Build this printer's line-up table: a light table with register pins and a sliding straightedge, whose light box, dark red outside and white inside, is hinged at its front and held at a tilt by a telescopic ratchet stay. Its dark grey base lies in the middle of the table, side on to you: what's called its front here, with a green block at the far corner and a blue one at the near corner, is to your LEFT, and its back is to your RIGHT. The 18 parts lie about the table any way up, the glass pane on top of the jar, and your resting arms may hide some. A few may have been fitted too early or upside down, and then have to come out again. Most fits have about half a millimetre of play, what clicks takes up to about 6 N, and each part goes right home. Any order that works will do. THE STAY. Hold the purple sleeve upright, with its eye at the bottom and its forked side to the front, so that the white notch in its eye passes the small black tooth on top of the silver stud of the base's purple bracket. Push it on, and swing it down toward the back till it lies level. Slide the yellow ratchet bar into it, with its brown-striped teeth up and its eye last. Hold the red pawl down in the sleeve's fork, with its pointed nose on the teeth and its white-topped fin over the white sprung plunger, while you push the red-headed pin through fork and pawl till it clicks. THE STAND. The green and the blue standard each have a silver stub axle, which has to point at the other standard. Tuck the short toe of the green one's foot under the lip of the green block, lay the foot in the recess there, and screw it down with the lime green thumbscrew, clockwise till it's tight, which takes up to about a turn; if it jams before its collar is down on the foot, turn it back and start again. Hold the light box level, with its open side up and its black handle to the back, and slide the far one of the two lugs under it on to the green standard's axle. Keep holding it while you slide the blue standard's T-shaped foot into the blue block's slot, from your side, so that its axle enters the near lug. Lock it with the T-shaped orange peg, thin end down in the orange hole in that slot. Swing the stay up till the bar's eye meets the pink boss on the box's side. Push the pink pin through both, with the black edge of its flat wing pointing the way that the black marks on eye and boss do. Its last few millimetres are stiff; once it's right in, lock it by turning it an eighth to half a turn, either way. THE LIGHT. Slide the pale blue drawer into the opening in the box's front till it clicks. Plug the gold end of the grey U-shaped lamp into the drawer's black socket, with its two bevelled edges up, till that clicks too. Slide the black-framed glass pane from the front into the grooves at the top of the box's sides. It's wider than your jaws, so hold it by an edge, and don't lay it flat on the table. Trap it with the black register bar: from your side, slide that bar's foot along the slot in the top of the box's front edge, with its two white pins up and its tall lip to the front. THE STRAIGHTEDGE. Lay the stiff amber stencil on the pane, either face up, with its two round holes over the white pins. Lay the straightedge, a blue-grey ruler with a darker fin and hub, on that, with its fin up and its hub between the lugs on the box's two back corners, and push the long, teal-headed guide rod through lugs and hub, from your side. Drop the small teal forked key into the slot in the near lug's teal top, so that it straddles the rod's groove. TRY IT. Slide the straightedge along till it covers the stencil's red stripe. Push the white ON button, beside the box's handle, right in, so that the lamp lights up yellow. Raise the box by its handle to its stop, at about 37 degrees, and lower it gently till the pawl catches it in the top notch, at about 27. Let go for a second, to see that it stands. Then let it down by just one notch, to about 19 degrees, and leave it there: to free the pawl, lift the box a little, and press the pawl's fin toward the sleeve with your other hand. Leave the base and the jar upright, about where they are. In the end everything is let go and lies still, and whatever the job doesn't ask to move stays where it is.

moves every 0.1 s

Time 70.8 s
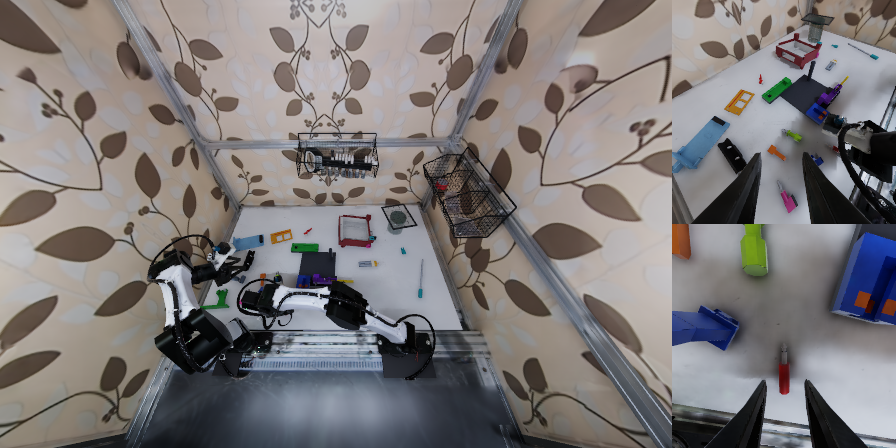C550 R438720312496597526598499519039 L407672339559558556568502426042

R500513503
R500512502
R500512501
R501514502
R501515502
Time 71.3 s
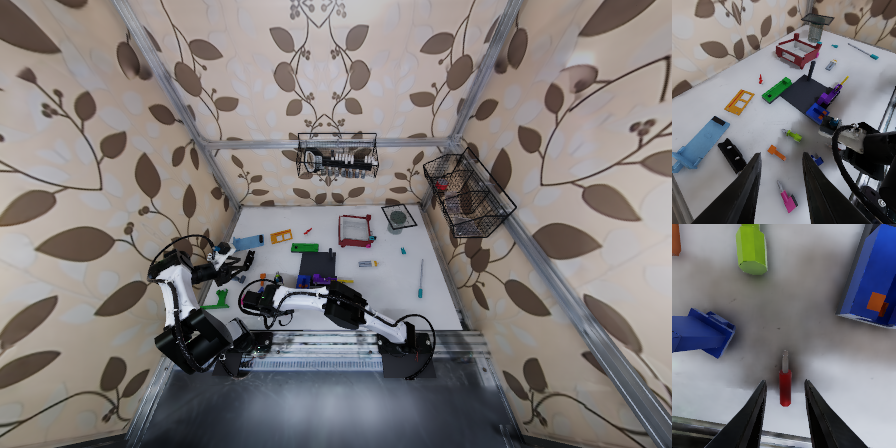C550 R438723313496597526598499519039 L407672339559558556568502426042

R501514502
R501510501
R502507500
R502506500
R502506500
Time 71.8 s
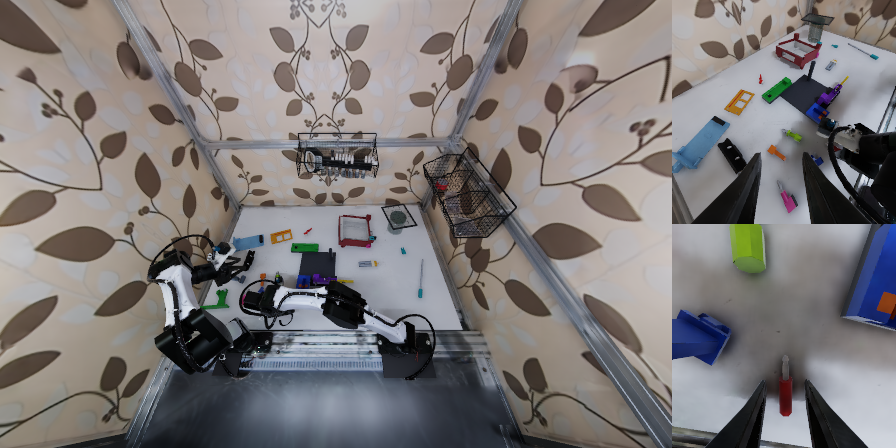C550 R438725314496597526598499519039 L407672339559558556568502426042

R502505500
R502504500
R501503500
hold
hold
hold
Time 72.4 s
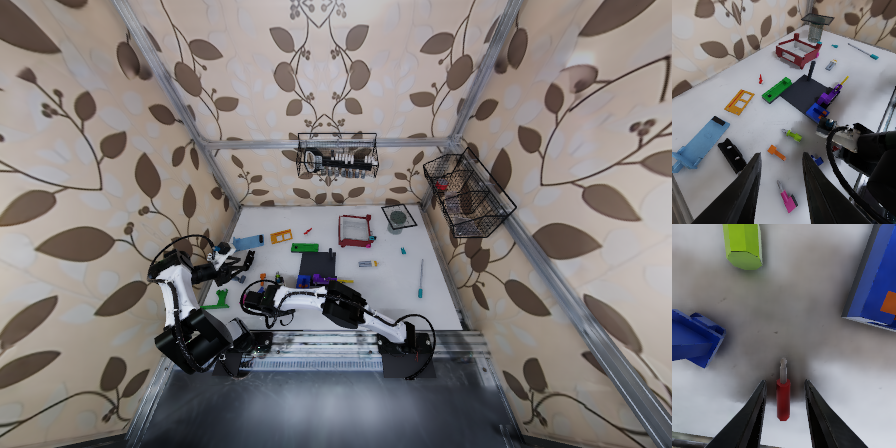C550 R438726314496597525598498520039 L407672339559558556568502426042

R500500499500500500461
R500501499500500500461
R501501500500500500484
R501500500500500500489
R501500499500500500489
R501500500500500500489
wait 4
R501488500
R501476500
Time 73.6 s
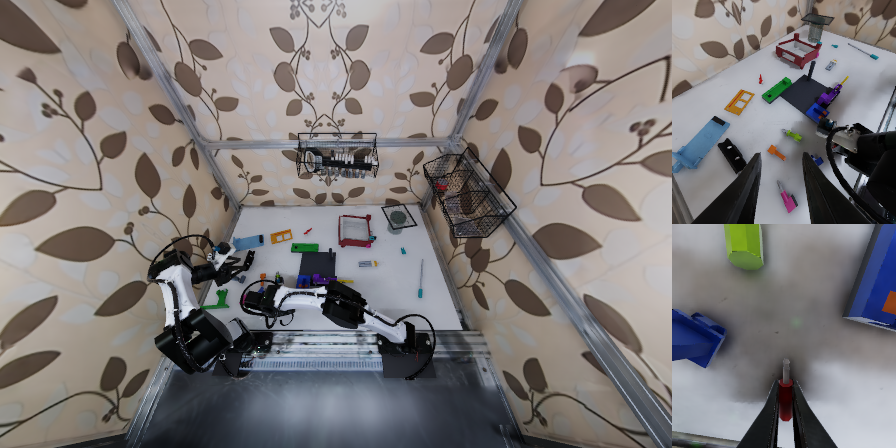C550 R438726314496597525598498520012 L407672339559558556568502426042

R511462502500502500490
R519448506500503501490
R539443512500506502490
R556440516501509504490
R569445519501510504490
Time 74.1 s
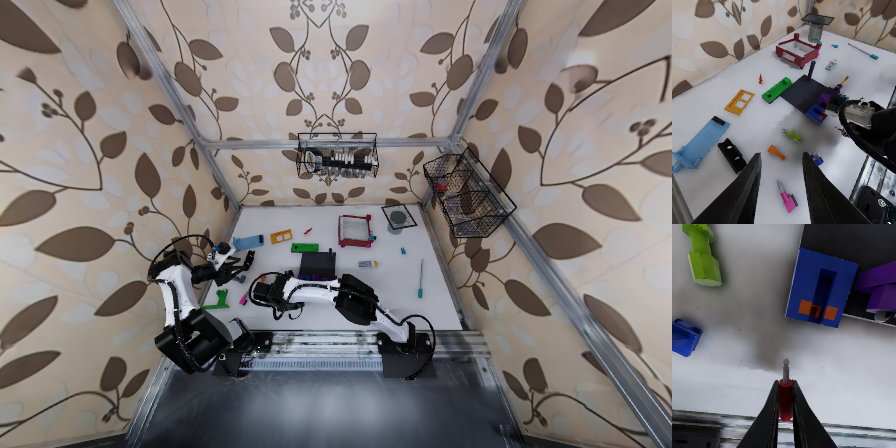C550 R453715317502597523599495514012 L407672339559558556568502426042

R568451520502511505490
R566462521502511505490
R566470521502511505490
R568478521502511505490
R569483521502510505490
